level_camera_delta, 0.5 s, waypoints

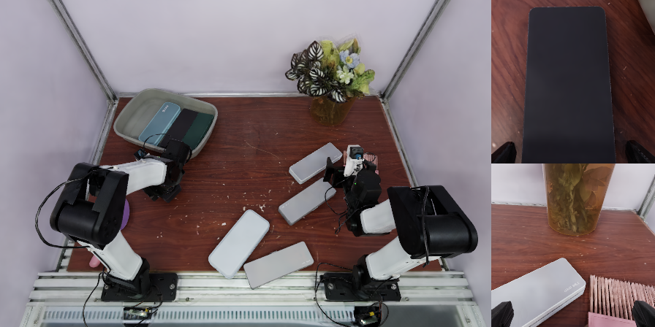R 316 747 473, 5 26 96, 100 -7 -3, 94. L -294 816 440, -45 82 35, 62 1 79, 87. Camera 846, 0 85 53, 100 0 0

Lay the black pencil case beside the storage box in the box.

R500500500 L500501498500500500463
